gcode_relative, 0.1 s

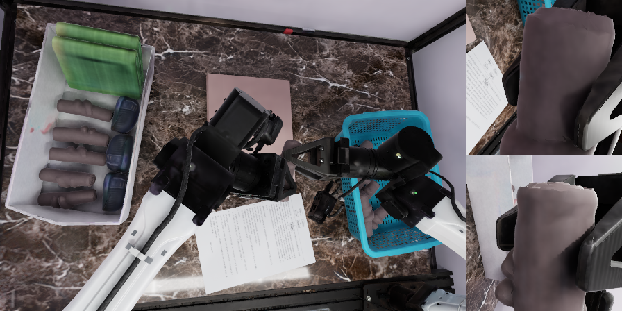R 350 -6 238, 9 98 -17, 5 17 98, 32. L 298 12 238, -23 -83 -51, -9 -51 86, 41. Camera 289 202 702, 13 -22 -97, -2 -98 22

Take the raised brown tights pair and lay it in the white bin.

T1 G91 G1 X0.3 Y0.2 Z1.4 A0.2 B0.0 C0.1 S0.0
T2 G91 G1 X0.0 Y0.0 Z0.0 A0.0 B0.0 C0.0 S0.0
